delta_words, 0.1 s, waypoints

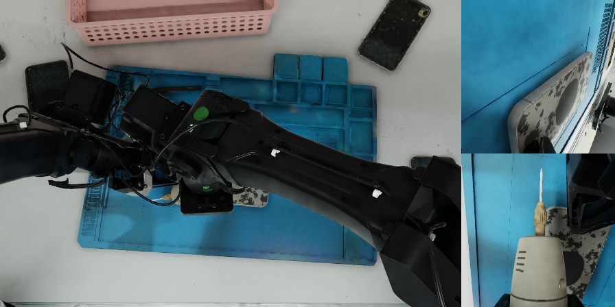R -34 775 211, -5 100 3, -6 -4 100, 35. L -78 838 248, 80 59 -9, 58 -81 -5, 0. Camera 859, 0 95 32, 100 0 0

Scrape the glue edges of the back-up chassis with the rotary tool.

R right 20 down 5 away 10 cw 1 close 35 L left 4 down 6 away 3 tipaway 1 ccw 1 tipleft 2
